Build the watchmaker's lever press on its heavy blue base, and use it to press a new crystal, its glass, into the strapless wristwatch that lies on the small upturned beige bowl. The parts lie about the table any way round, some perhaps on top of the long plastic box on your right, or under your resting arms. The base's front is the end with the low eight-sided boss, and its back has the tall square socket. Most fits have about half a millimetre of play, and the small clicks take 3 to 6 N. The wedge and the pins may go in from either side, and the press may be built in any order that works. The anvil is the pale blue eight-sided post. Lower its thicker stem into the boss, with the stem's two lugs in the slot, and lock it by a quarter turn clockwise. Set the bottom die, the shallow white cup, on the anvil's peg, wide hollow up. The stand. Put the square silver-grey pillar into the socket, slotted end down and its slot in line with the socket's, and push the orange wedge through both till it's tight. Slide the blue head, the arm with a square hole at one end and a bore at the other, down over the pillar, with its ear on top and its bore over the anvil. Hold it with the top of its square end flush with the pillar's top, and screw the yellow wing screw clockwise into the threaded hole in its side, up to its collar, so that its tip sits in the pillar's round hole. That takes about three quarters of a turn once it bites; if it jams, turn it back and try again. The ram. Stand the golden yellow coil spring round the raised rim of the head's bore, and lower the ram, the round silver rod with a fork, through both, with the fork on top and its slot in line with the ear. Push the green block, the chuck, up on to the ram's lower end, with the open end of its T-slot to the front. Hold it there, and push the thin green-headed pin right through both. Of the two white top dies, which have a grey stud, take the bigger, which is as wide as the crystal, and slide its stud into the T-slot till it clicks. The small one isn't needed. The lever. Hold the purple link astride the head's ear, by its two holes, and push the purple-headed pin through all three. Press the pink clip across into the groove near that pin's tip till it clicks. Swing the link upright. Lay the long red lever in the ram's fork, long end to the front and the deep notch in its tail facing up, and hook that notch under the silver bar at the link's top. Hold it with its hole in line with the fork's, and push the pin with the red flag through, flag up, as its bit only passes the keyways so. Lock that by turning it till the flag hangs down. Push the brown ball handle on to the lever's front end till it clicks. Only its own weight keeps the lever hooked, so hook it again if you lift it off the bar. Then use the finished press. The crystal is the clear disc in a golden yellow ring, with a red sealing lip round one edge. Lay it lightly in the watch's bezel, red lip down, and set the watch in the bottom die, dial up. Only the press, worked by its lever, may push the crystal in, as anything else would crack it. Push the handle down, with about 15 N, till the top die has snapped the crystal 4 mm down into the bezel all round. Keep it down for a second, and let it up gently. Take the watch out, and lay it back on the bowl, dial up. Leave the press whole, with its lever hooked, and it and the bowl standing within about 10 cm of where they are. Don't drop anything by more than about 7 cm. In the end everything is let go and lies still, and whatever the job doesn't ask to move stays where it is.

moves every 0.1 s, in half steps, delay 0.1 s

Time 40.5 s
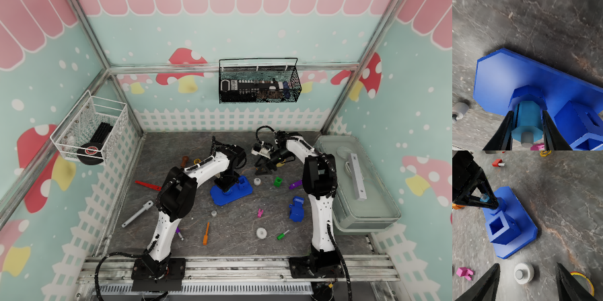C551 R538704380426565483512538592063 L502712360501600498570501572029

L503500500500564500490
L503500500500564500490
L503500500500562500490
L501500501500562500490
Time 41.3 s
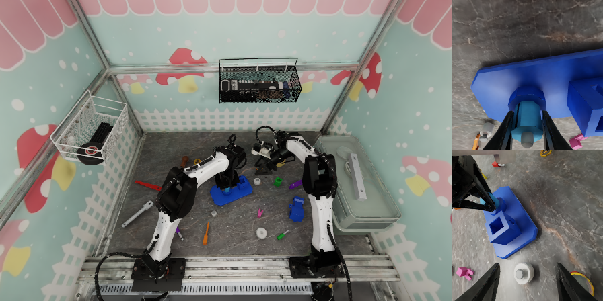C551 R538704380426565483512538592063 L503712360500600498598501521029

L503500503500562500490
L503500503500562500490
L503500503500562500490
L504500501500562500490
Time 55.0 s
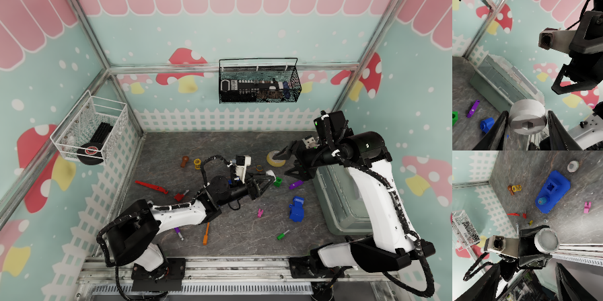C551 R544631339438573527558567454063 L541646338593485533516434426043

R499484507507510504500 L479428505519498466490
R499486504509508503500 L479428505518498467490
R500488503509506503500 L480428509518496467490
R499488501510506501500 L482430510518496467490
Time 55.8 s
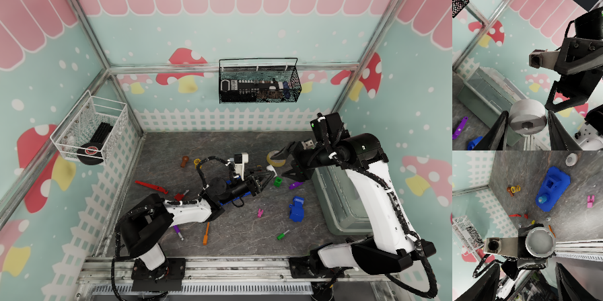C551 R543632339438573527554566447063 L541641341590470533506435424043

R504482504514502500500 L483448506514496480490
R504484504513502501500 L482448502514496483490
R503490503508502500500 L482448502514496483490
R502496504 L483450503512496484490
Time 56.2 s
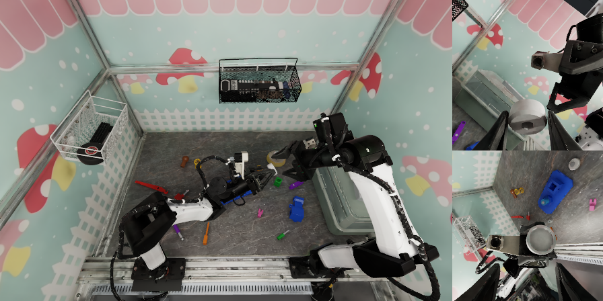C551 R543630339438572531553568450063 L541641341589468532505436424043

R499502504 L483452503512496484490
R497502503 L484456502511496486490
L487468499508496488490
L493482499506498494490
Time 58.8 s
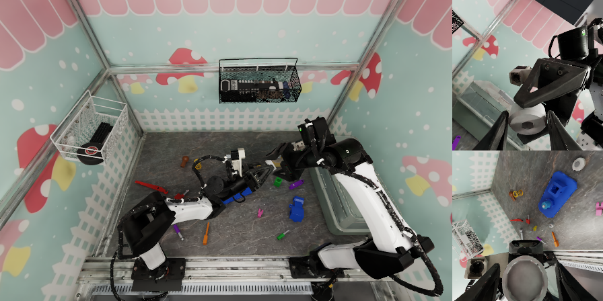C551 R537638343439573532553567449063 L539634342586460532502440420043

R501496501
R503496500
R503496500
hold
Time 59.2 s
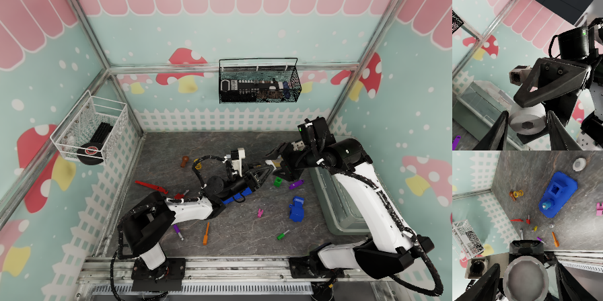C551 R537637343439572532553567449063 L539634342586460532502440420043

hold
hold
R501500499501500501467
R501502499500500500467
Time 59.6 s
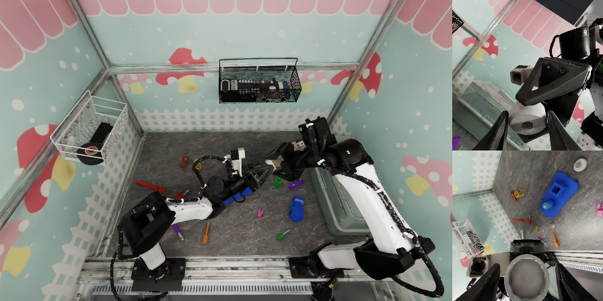C551 R537637343439572533553568450056 L539634342586460532502440420043

R500502500500500500481
R500502500500500500488
R500502500500500500488
R500502500500500500488
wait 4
L501500499500500500514
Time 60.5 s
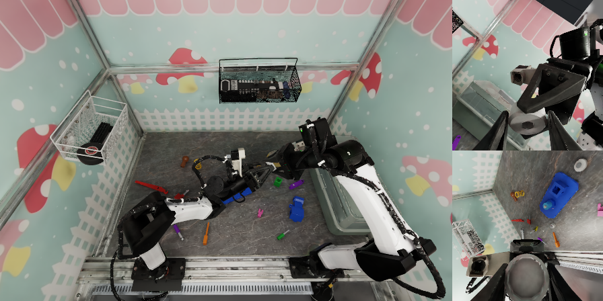C551 R537637343439572533553569450043 L539635342586460532502440420043

L500500500500500500511
L500500500500500500508
L499498499
L493500496501500499500
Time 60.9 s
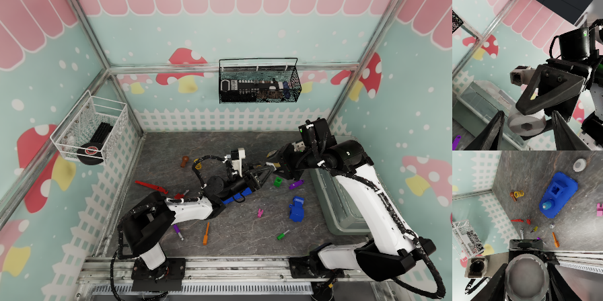C551 R537638343439572533553568449043 L539634342586460532502440420054

L486500492
L474506489
L469512487
L469512487
L477508489
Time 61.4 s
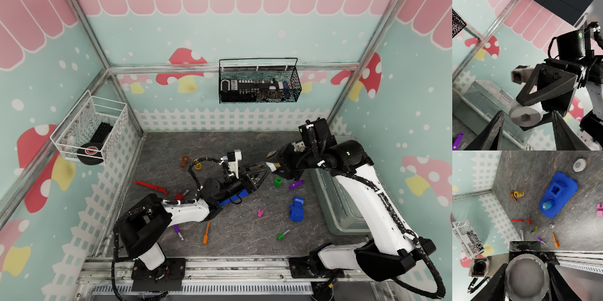C551 R537638343439572533553568449043 L536635341586460533503440420054

L483508492
L486508492
L486512492
L484512490
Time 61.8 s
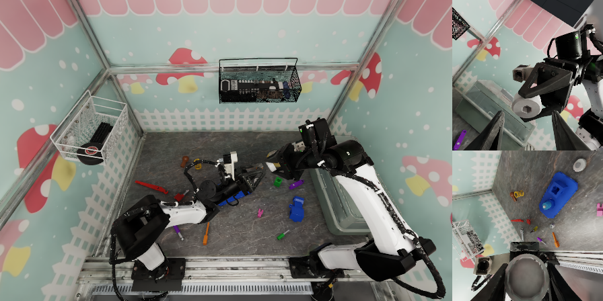C551 R537638343439572533553568449043 L533637340585460534503440420054

L484512490
L486510492500502500500
L491506492
L496502493
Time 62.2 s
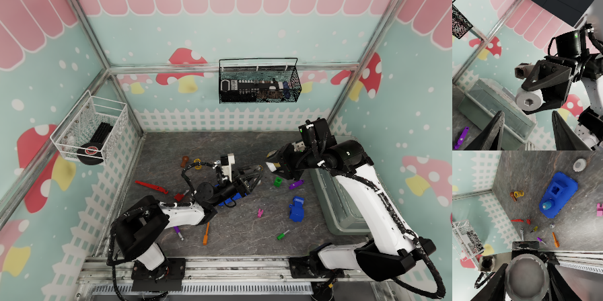C551 R537638343439572533553568449043 L531638339585460534504440420054

L497502494
L498504496
L500504497
hold
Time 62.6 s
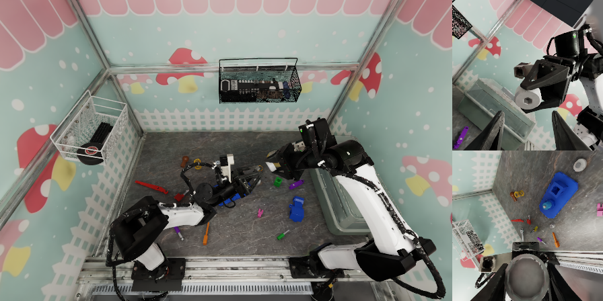C551 R537637343439572533553568450043 L530638339585460533503440420054

hold
hold
hold
L489516506489494509500
L478530512476486516500
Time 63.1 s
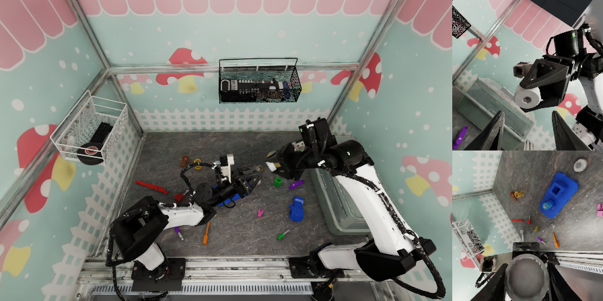C551 R537637343439572533553568450044 L530638339586460533503440420054

L452540510465478525500
L434544509458474529500
R495512514508502491490 L422552506454470534506
R491526527515504481490 L421562508450468535507
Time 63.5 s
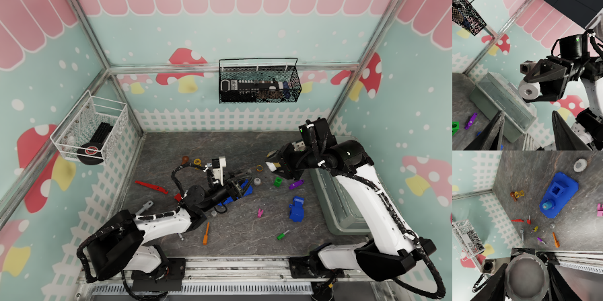C551 R537637343439572533553569450044 L521639336585470542512432428055

R491526527514504483490 L449568515458474532505
R481548534516504474490 L451578514456474535500
R473566540518504467490 L445582511454474536500
R473564535515502470490 L449568507463478531500
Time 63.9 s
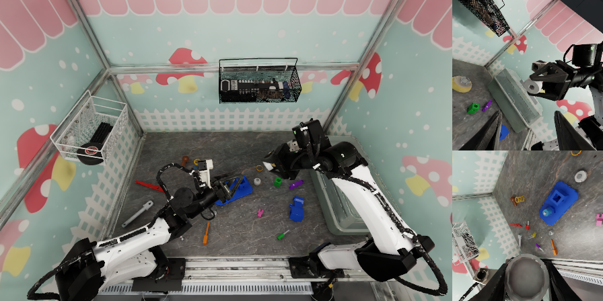C551 R534640345444574539559568456044 L511641335582486555527424441060

R470568540516502468490 L439548500464476526500
R468566542519504466490 L435548502462476528500
R473560537518504470490 L443540501467478526500
R464568535516502466490 L436522497471476522500
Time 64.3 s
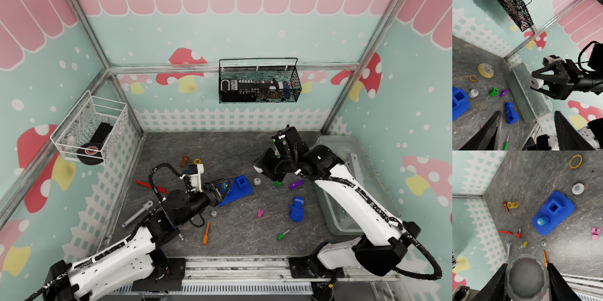C551 R528649348455578543570561462044 L502646334577503563539419456060

R468572539518502464490 L432524496469476523500
R474562536518504467490 L439526497471478522500
R468570533516502466490 L432520493471478522500
R467572535519502463490 L429520490468478522500
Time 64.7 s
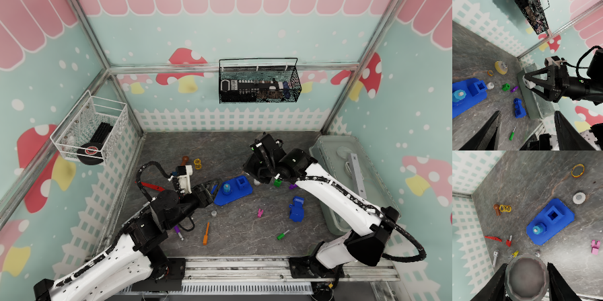C551 R521658352465581547579552468043 L492645332571515569548418469060

R472564532518502467490 L436520492471480522500
R471570533518502464490 L432520487471478522500
R473570535520502461490 L429520485468478522500
R479560530518502467490 L435516487472480520500
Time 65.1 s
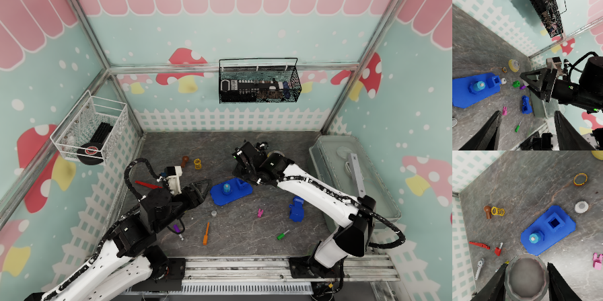C551 R514666354475582551586543473043 L484645331564526572554418481060

R472564529520500464490 L433508489475480518500
R472560532522500463490 L433508486475482518500
R481550529520502467490 L447508489479486516500
R477556527522500466490 L459498491486488512500
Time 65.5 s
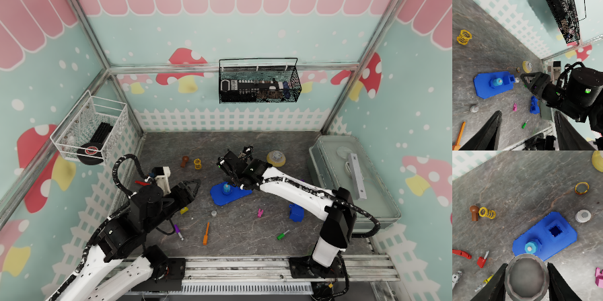C551 R508678358489581557594528479044 L473645330553539575561421498060

R481554529525500463490 L469494495489490509500
R486540526522502471490 L477496498492492506500
R489546520521500470490 L486494500494496506500
R496542516519502471490 L496500499496500504500
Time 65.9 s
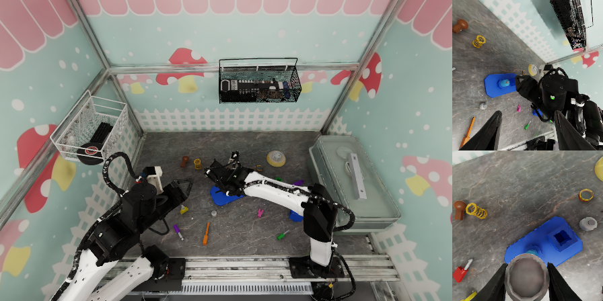C551 R503686360498578562597516483044 L468644329548543576563422504060

R499538516518502473490
R500542508514502474490
R503536508511502480490
R504528507511502486490
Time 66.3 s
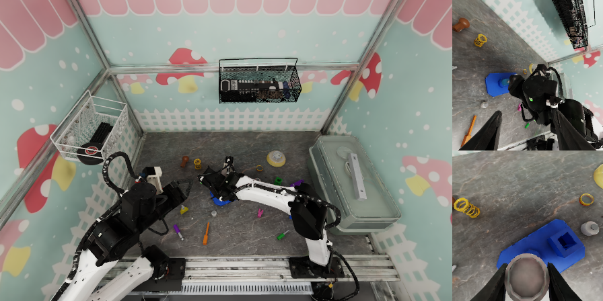C551 R501693361505574567599506486044 L468644329548544576563423505060

R507520507508502488490
R511522503505502489490
R516530498504504487490
R517538497501504487490
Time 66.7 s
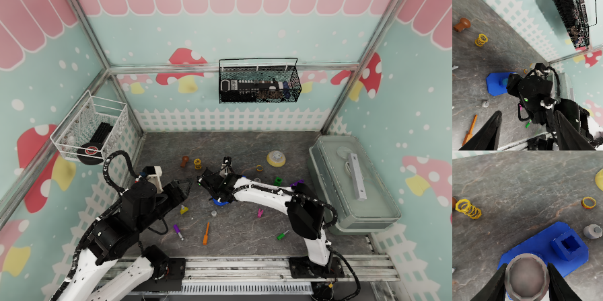C551 R500693362505572569599505487044 L468644329548545575564423506060

R518544495501504487490
R521546495500504486490
R521538495501504487490
R518532495500504489490
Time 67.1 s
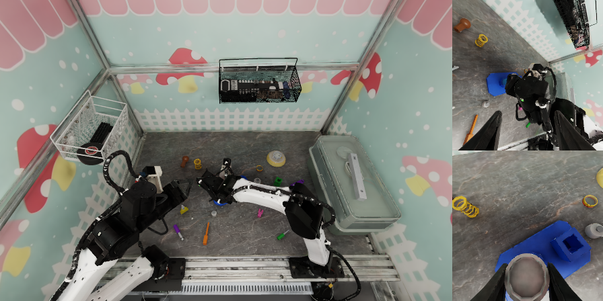C551 R500696362506572569599505487044 L468644329548545575564424505060

R518526495501504490490
R518524495501504490490
R518526495500504489490
R518524495500504489490
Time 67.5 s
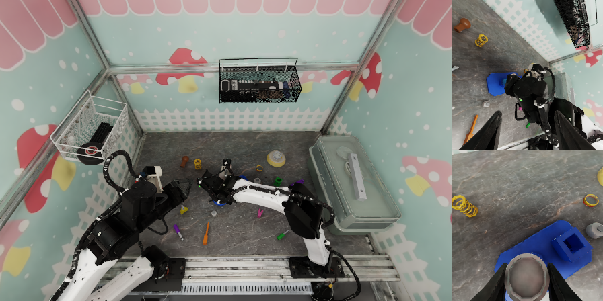C551 R500697362506572569599504487044 L468644329548545575564424505060

R517522497501504490490
R514516497500502492490
R510506498
R504500498
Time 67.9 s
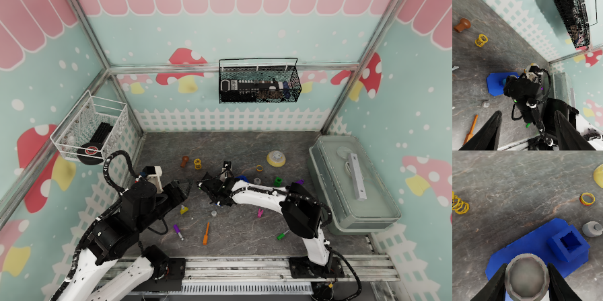C551 R502700361510572569599500486044 L468644329548545575564424505060

hold
hold
hold
hold
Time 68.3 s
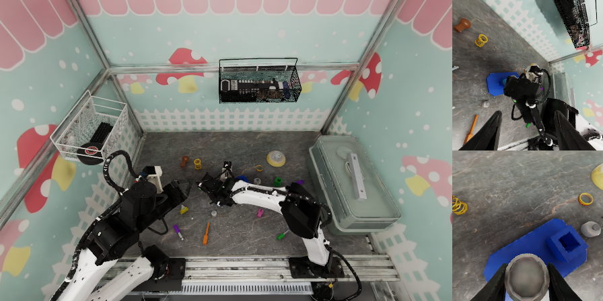C551 R502700361511571569599499486044 L468644329548545575564424505060

hold
R497504500503500500490
R496510499506500500490
R496512499508500500490
R496508502507500501490
R494502506
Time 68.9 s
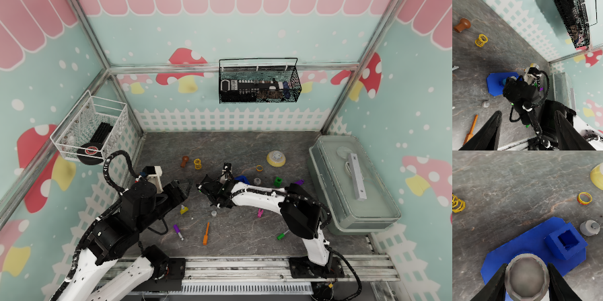C551 R502701360512570570599498486044 L468644329548545575564424505060

R495498509
R495498509
R496500507
R497502506
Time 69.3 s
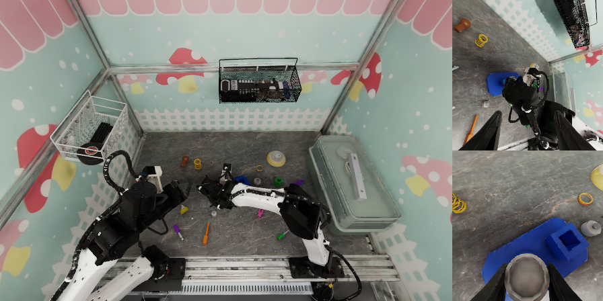C551 R502701360511569571599499486044 L468644329548545575564424505060

R499502504
hold
hold
hold
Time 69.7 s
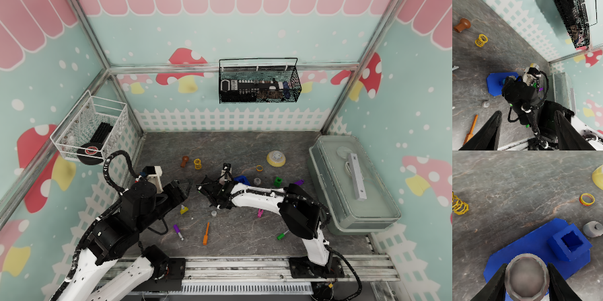C551 R501701361510569572599500486044 L468644329548545575564424505060

hold
R500504500
R500506500
R500508500
R500508500
R500506500
R500506500
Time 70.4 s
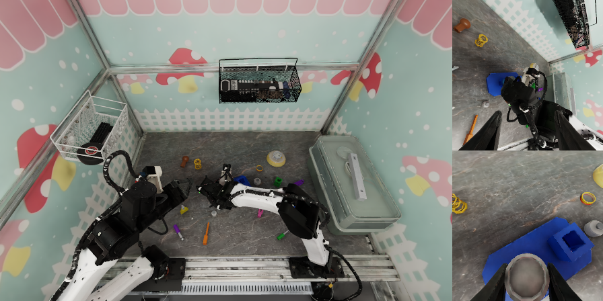C551 R501702361511569572599499486044 L468644329548545575564424505060

R500506500
R500508500497498500490
R500508500
R499508499
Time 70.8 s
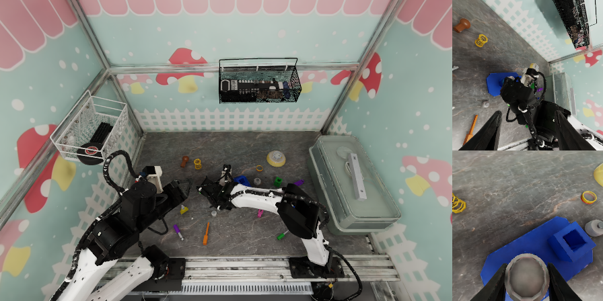C551 R502703361511569572599500486044 L468644329548545575564424505060

R500508500
R500506500
R499504499
hold
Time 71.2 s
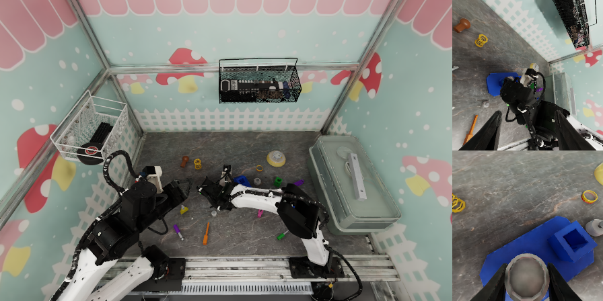C551 R502704361510569572599500486044 L468644329548545575564424505060

hold
hold
hold
hold
R499504499
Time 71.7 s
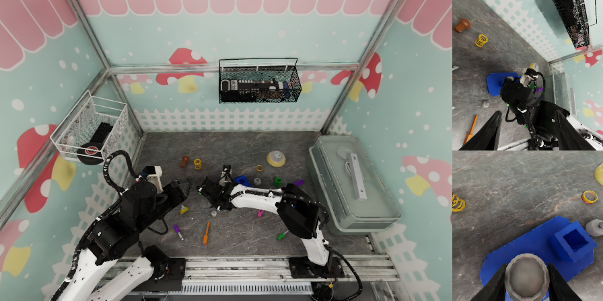C551 R502704361510569572599499486044 L468644329548545575564424505060

R500506500
R500506500
R499506501
R500506500
R500506500
R500506500
R500506500
R500506500
R500506500
R500506500
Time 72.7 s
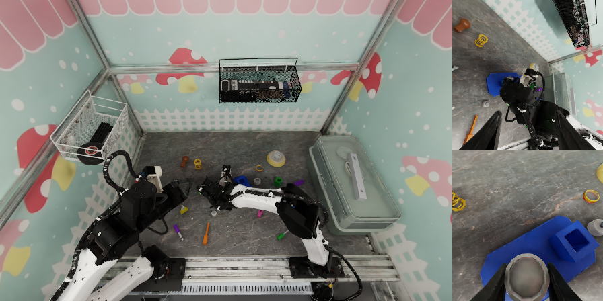C551 R501704361510569571599500487044 L468644329548545575564424505060

R500506500
R501506499
R500506500
R500506500
R500506500
R501506499
R501506499499502499514
R501504499499502499511
R503504497499502499508
R501484499
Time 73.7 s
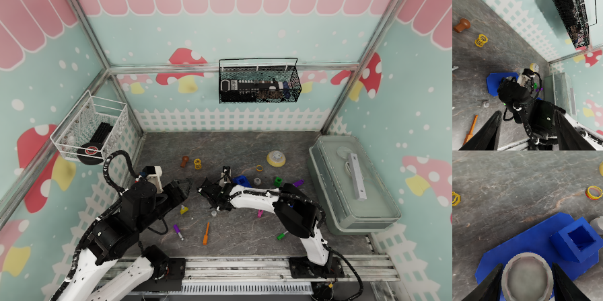C551 R501708360511571570599497487054 L468644329548545575564424505060

R504464493
R507456484
R506442467503502500500
R503428453
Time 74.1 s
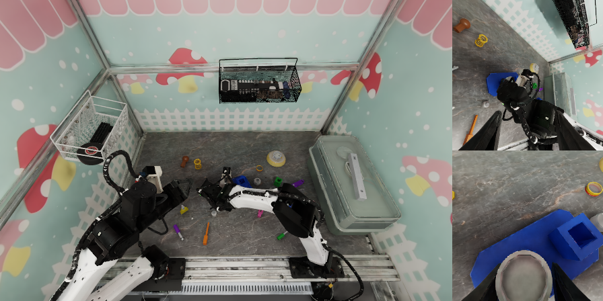C551 R502709360512572569599497486054 L468644329548545575564424505060

R510416443499500501500
R517406442494500503500
R541402457494502506500 L489510503499490507500
R557406466493500507500 L476518508499480513500
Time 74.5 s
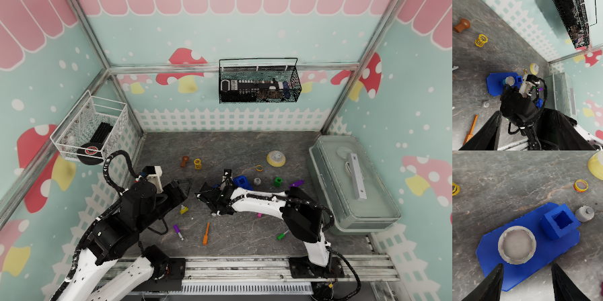C551 R504701352513574566599495486054 L468644329547545575564424505060

R563420474494500506500 L469524512498474517500
R576438481493500502491 L468538508496470524500
R580448485491500497491 L469552504495468528500
R580454485491498497495 L470556499494468530500
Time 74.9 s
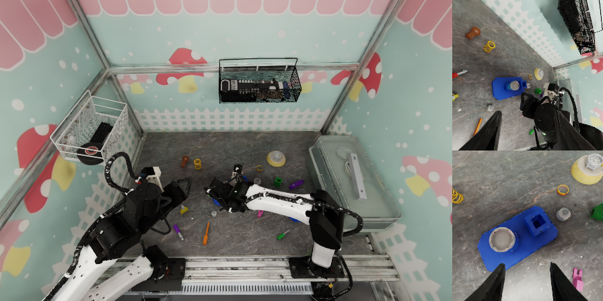C551 R513690348510576564599499485048 L467645330539547579568427510060

R582450487493496499500 L467564499494466533500
R583448485493494499500 L466570498494466533500
R580450485493494499500 L469570495494470533500
R582452487493494499500 L469572495495472531500
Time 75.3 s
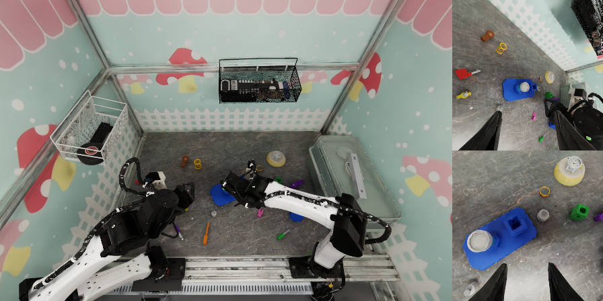C551 R526684348511579561599499483046 L467652329527552581574435518060

R582456487491494497500 L469572495496472530500
R579460487491492497500 L470570494496474530500
R582460487491492497500 L472576492496474530500
R583460485491490497500 L473582491498472531500
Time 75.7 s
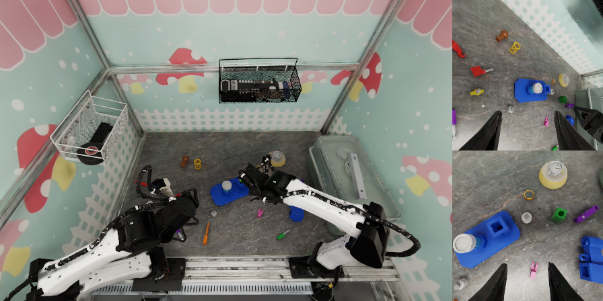C551 R539678347511581558599499483046 L467660328514557581578443526060

R577462485494490497500 L471582489498474531500
R575462486494490497500 L472588492499474533500
R575464486493490499500 L470588494501474531500
R573466487493490499500 L472588492502476532500
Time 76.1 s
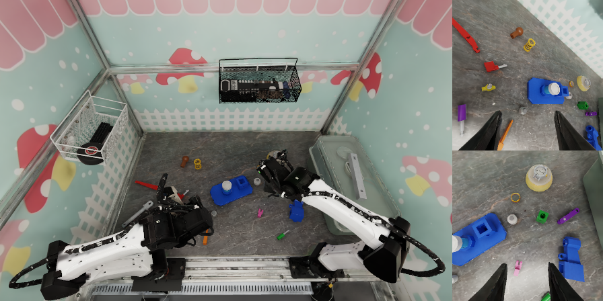C551 R550674347510582556599499483046 L468671327501561579581453535060

R573466487493488499500 L473588494502478532500
R570464487493486499500 L472586495504480531500
R570462487493486499500 L472586498504482531500
R569458488496486502500 L470582502504482531500
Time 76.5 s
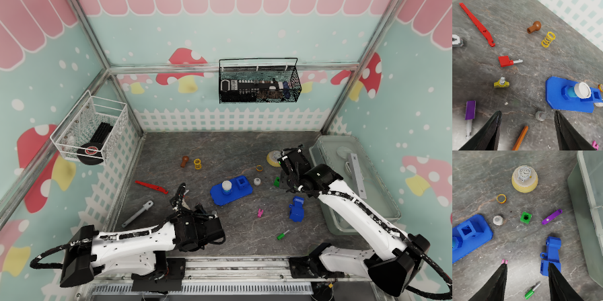C551 R565670347511585551598499482046 L467689326483563576583467546060

R566450491497486503500 L469582504504484534500
R561446494500484503500 L466578506504484537500
R562446496500484503500 L461568509504486537500
R564448494500484503500 L455556515502486538500
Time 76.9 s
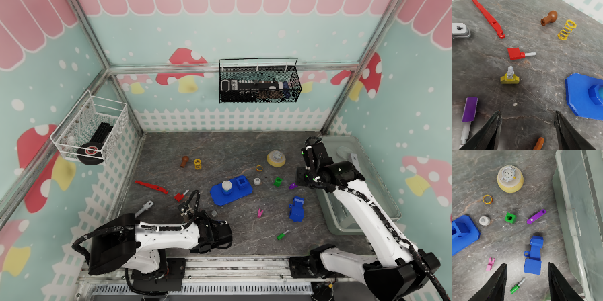C551 R579665347510587548598499481046 L467704326468562572583480553060

R561452494500484503500 L451544517502486538500
R559452496500484503500 L452528515502490535500
R561454497500484503500 L454514511501492534500
R558458500499486501500 L459500511501496531500
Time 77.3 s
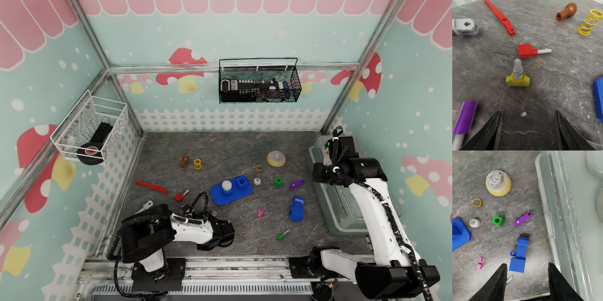C551 R592660346510588546598500480046 L463714328455558568580491560060

R558460500499486501500 L466492506502498527500
R559460499499486501500 L470488502502502524500
R561462500499488501500 L473484499502502521500
R562464501499488501500 L473482499502502521500
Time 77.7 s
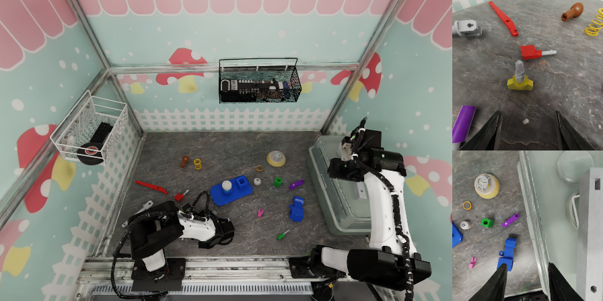C551 R606656347510590543598500478046 L461715330452557567578494562060

R561464503496488502500 L473484499502502521500
R562466504496490502500 L472484498502504521500
R557472504497492500500 L473486496500502520500
R545478505499492501500 L474488495498502517500
